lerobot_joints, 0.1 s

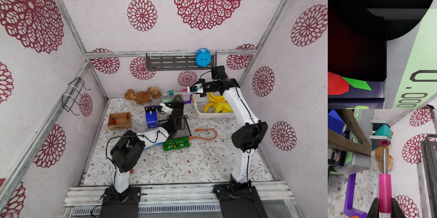R joints 10 119 128 -53 -43 -87, 490 -97 327, 41 77 -50, 69 10 71, 15. L joints -46 111 73 38 -40 -88, 449 -23 276, 99 -13 1, -2 -3 100, 72. Camera -121 67 881, 64 -1 -77, -3 -100 -2
{"right_j1.pos": 9.5, "right_j2.pos": 118.7, "right_j3.pos": 128.4, "right_j4.pos": -53.4, "right_j5.pos": -43.4, "right_j6.pos": -86.7, "right_grip.pos": 16, "left_j1.pos": -46.4, "left_j2.pos": 110.7, "left_j3.pos": 73.2, "left_j4.pos": 37.6, "left_j5.pos": -40.2, "left_j6.pos": -88.4, "left_grip.pos": 78}

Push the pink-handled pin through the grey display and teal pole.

{"right_j1.pos": 9.8, "right_j2.pos": 118.4, "right_j3.pos": 128.0, "right_j4.pos": -53.0, "right_j5.pos": -42.8, "right_j6.pos": -86.3, "right_grip.pos": 0, "left_j1.pos": -46.4, "left_j2.pos": 110.7, "left_j3.pos": 73.1, "left_j4.pos": 37.8, "left_j5.pos": -40.1, "left_j6.pos": -88.5, "left_grip.pos": 33}
